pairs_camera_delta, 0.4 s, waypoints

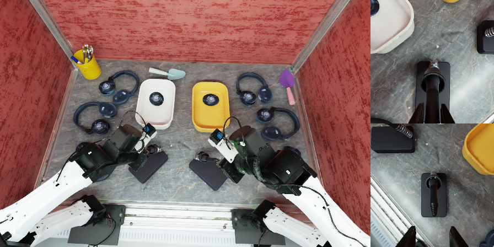R 122 117 677, -36 10 93, 67 -66 33, 34. L -146 100 770, 32 2 95, 75 61 -27, 17. Camera 901, 1 -43 -90

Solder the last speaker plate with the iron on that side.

R: position x=-22 y=-3 z=+48 rotation rx=+2.2 ry=-2.7 rz=+0.8 grip=-1 | L: position x=-3 y=+2 z=-3 rotation rx=-0.4 ry=-0.5 rz=+0.2 grip=+17
